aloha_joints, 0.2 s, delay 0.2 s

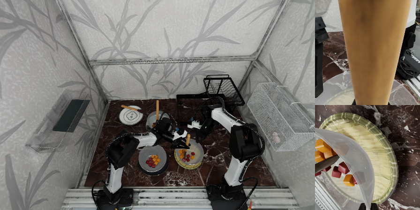R joints 8 106 80 -78 -24 -35, 268 -197 97, -29 37 -88, 57 -67 -47, 5. L joints -43 115 65 21 71 20, 215 -118 145, -44 -88 -16, -90 42 13, 17. Camera -132 36 904, 67 1 -75, -3 -100 -4
[-0.755, 2.003, 1.132, 0.359, 1.237, 0.355, 0.18, 0.144, 1.852, 1.388, -1.365, -0.419, -0.607, 0.06]

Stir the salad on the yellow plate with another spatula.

[-0.852, 2.116, 1.311, 0.331, 1.231, 0.295, 0.00, 0.144, 1.852, 1.388, -1.365, -0.419, -0.607, 0.02]
